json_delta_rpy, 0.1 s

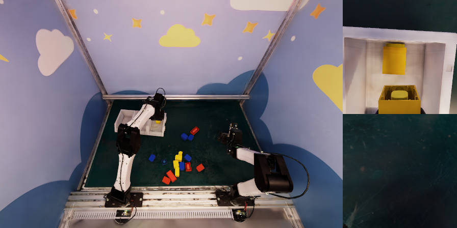R 369 -350 63, 76 -20 -62, -27 -96 -2, 97. L 491 140 107, 33 -1 -94, -6 -100 -1, 31. Camera -113 48 908, 63 -1 -78, -1 -100 0

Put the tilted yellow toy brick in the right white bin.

{"left": {"position": {"x": 5.4, "y": 1.6, "z": -5.7}, "rotation": {"roll": -0.1, "pitch": -0.2, "yaw": -0.4}, "grip": 0.00}}
